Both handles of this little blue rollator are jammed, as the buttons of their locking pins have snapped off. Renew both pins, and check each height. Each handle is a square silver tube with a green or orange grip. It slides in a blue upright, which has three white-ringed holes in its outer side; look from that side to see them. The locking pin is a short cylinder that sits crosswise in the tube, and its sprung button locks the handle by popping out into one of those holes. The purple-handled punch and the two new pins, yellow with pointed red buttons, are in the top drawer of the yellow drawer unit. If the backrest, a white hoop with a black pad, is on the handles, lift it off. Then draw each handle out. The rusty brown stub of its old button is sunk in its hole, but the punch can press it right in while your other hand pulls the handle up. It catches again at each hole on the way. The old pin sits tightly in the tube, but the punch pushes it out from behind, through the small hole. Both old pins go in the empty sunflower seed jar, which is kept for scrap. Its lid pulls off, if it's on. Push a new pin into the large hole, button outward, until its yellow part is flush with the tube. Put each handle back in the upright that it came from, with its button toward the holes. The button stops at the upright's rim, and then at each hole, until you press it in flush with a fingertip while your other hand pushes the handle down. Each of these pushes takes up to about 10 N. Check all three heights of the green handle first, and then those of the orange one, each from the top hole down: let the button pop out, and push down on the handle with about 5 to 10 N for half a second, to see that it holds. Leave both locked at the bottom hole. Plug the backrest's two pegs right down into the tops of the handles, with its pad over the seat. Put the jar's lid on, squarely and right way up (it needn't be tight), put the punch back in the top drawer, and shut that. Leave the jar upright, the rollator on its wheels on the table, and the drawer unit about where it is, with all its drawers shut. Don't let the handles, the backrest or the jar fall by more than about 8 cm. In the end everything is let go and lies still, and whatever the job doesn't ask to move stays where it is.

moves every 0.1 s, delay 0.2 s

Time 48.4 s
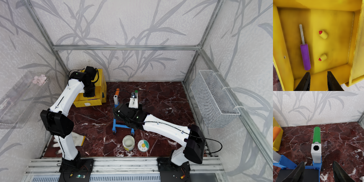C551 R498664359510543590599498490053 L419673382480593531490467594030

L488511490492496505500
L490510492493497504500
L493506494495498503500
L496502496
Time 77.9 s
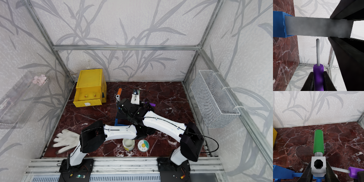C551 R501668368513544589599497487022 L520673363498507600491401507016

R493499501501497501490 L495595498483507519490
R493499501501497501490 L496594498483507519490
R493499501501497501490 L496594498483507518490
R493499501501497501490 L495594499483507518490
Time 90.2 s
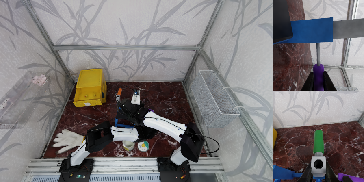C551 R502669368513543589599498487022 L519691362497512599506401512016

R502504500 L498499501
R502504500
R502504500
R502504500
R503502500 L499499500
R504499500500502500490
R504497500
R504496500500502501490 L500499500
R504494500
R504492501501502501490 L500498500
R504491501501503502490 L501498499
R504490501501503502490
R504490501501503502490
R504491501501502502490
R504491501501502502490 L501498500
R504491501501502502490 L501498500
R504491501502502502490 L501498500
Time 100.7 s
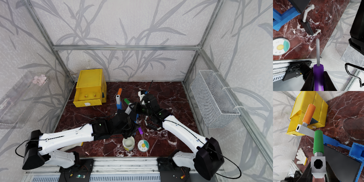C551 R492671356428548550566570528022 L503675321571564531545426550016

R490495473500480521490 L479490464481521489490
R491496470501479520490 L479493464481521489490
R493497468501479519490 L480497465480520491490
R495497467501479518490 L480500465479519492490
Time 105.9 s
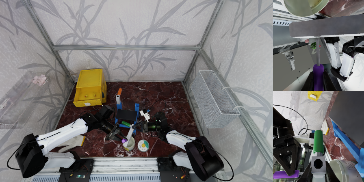C551 R495689328401516503516594532022 L485679304581542459556464574016

L500505501
L500503501
hold
hold
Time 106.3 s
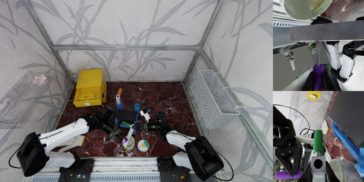C551 R495689328401516503516593531022 L485681304581542458557465574016

R499498500 L501503502
R499497499500499501490 L501505503501499501490
R499495499500498502490 L501509505502499502490
R499492498500497503490 L501513507502498503490
R498490496501496503490 L500517508503497504490
R497488495501495504490 L500519509503497505490
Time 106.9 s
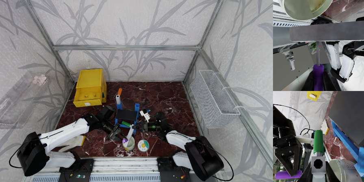C551 R495689328401516503517594531022 L485681304581542458557465575016

R497488495501495504490 L499517508504497505490
R497489496501496504490 L499515508503497504490
R498490497501496503490 L499515507503498503490
R499495500501498501490 L500507504502500501490
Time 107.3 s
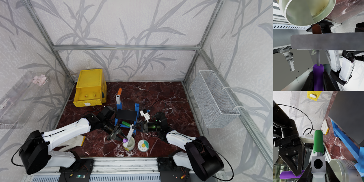C551 R495689328401516503516594531022 L485684305580543459557466575016

R499499501501500500490 L500502501501501499490
hold
R500500502 L500498500
R500502503500501499490 L501497499501501497490
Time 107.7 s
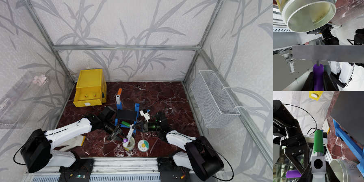C551 R495688328401515502515594531022 L486686306580544459557466575016

R500502503 L501497499501501497490
R500502502 L500497499
R500502502 L500497499
R500502502 L500497499
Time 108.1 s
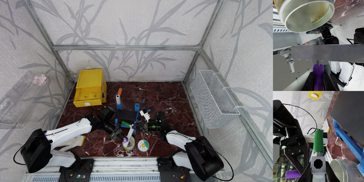C551 R495688328401515502515594531022 L486686306581543459556465575016

R500502502 L500497499
R500502502 L500497499
R499502501 L500497499
L500497499
L500498500
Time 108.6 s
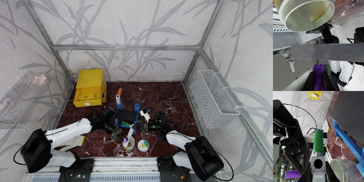C551 R495689328401515502515594531022 L486686306581542459556465575016

R500500502 L500498500
L500498500
L500498500
L500498500
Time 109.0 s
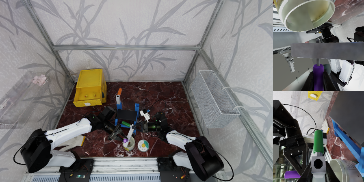C551 R495689328401516502516594531022 L486686306581542459556465575016

hold
hold
hold
hold
L498490496500500501490
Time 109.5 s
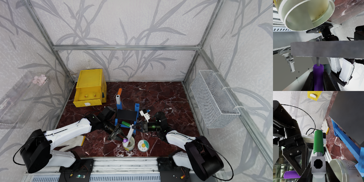C551 R495689328401516502516594531022 L486686306581542459556465575016

L495480492499500501490
L494471489
L494467488500501502490
L492477497507502502490
L490488506514502502490
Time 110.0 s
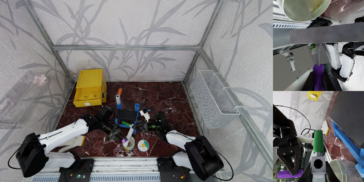C551 R495689328401516503516594531022 L484680304582541460556462574016

L487499512519503503490
L484503516523503504490
L483503519525503504490
L482503519526505505490
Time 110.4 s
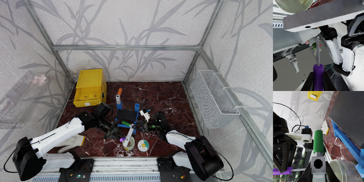C551 R495689328401516503516594531022 L482674306582544462557451567016

L481505519526506506490
L480505520526507507490
L479508521525508508490
L479511522525509510490
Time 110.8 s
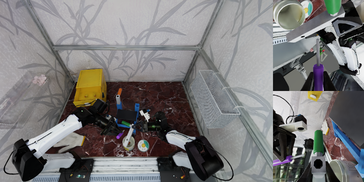C551 R495689328401516503516594531022 L478672312581552471559436550016

L478513523524510511490
L477514524523511512490
L476513525523513512490
L475513526522514512490
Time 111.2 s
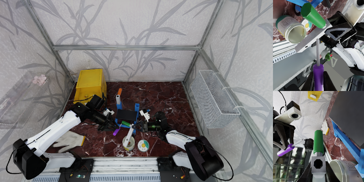C551 R495689328401516503516594531022 L472672320576562480565428525016

R500501500 L475512526521515513490
R500501500501500500490 L474511526521515513490
R496492502510500501490 L473509525521516513490
R492484503518500501490 L472508525520516513490
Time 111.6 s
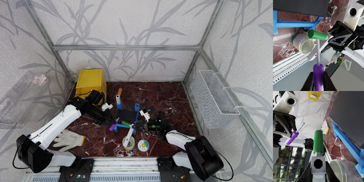C551 R495689328401516503516594531022 L467673328571569486570429504016

R489476505525501502490 L471506526519517513490
R487469507529501503490 L470506526519517513490
R487467509530502503490 L469504525519518513490
R488467509530503503490 L469503524518518514490
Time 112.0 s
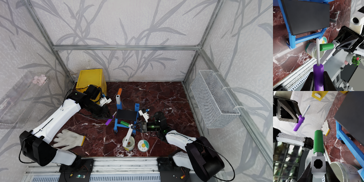C551 R493686328401515502514589544022 L460673337564576492574436480016

R489469507530504503490 L469500524518518514490
R489471506530505503490 L469500524517518514490
R490473506530505503490 L468500523516518514490
R491473507531506503490 L467499523516519514490
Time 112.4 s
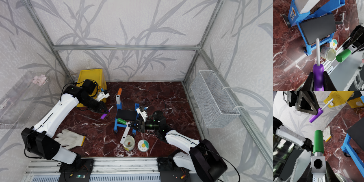C551 R489679328401511504511574566022 L453671346558582500573448456016

R492473508531506503490 L467499522515519514490
R492473507532506503490 L467498522515519515490
R492474506532507503490 L467499522514519515490
R493476506531507503490 L467500522514519515490
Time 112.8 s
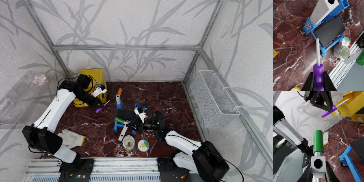C551 R486674327401508507510552585022 L443667356550586509567467434016

R494477506531508503490 L466502523513520516490
R495478507531508503490 L466503523512520516490
R495479506531508502490 L466504524511520517490
R496480506531509501490 L465507524510520517490
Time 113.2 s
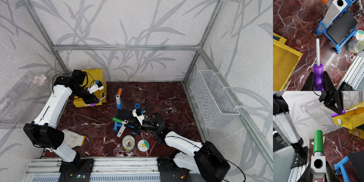C551 R483671326401505510512531594022 L436664363545588515559484421016

R496482505531509501490 L464509525509521518490
R497483506531510501490 L464512525508521518490
R497485506529510500490 L465514524507521517490
R499488506526509500490 L468516520505519516490
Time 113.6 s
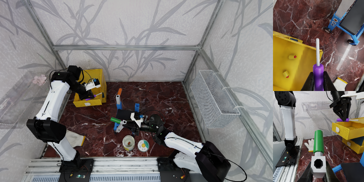C551 R481668326401503514514504599022 L427664372537591521544503410016

R500490506522509500490 L472515517503517514490
R501491506516507501490 L481512510501511511490
R501493505513507501490 L484511508499509509490
R502494504511506500490 L485511506499507509490
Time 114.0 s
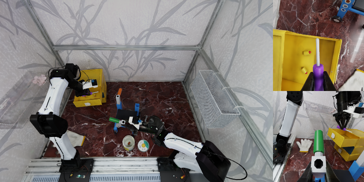C551 R480667326402500518518481596022 L419666379531592523527515405016

R501496504509506500490 L484511508498506508490
R502496504508506500490 L484513506497505508490
R502496504507506501490 L485512506497504507490
R502496503507505501490 L486512504497504507490
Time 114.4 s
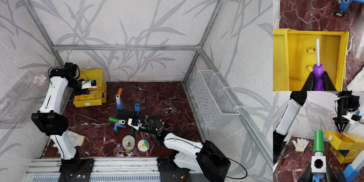C551 R479666326402499520520471594022 L416667382528593524518519404016

R502496503507505501490 L487512503497504507490
R502497503506505501490 L487512504497503506490
R502498503504505501490 L489511503497502505490
R503498503503504501490 L491510502496501505490
